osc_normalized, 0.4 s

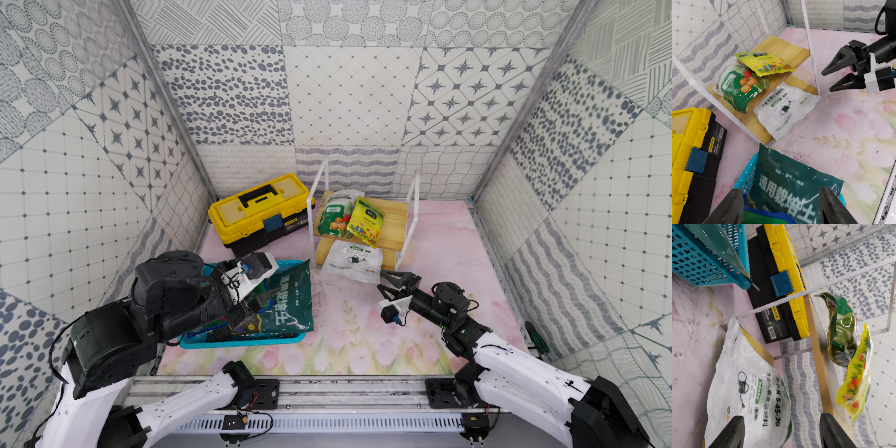R 245 -84 192, 63 76 -16, 38 -12 92, 45. L 135 183 405, 61 -62 -49, -79 -54 -30, 49. Camera -114 62 878, 63 -2 -77, -1 -100 2

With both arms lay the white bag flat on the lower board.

[-0.005, -0.002, 0.002, 0.005, -0.001, 0.003, 0.03, 0.000, 0.000, 0.000, 0.000, 0.000, 0.000, -0.09]
